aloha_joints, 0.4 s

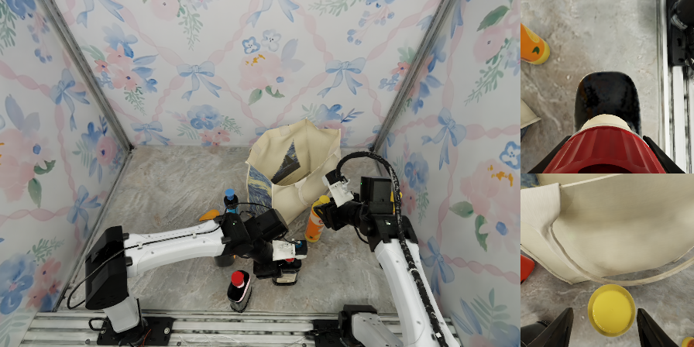R joints 0 58 57 -43 -25 -21, 290 -238 229, 64 41 -65, 52 -85 -2, 57. L joints -65 102 82 -43 10 22, 155 -102 126, 1 -48 -88, -100 -1 -1, 64. Camera -112 -52 856, 64 1 -77, 1 -100 0
[-1.127, 1.781, 1.431, -0.746, 0.183, 0.383, 0.70, -0.001, 1.020, 0.991, -0.754, -0.431, -0.365, 0.62]

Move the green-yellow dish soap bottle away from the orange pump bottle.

[-1.112, 1.703, 1.494, -0.890, 0.200, 0.363, 0.70, 0.018, 1.035, 0.954, -0.651, -0.396, -0.320, 0.18]
